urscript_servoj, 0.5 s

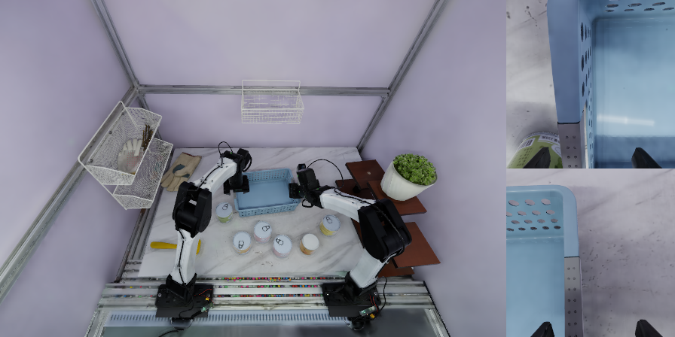R joints 23 101 60 -8 13 13, 425 -160 79, 67 4 -74, 9 -100 2, 59. L joints -24 124 107 -69 -3 -30, 403 130 79, 8 1 -100, 9 -100 0, 60. Camera -122 68 892, 63 -2 -77, -1 -100 1
servoj([0.4049, 1.7567, 1.0421, -0.1381, 0.2286, 0.2262]) # right
rq_move(84) # right
servoj([-0.4162, 2.1654, 1.8730, -1.1987, -0.0478, -0.5230]) # left
rq_move(81) # left

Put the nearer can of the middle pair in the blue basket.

servoj([0.3784, 1.4693, 0.9769, -0.3634, 0.1903, 0.2040]) # right
rq_move(1) # right
servoj([-0.4891, 2.0379, 1.8703, -1.2975, -0.0522, -0.4318]) # left
rq_move(1) # left
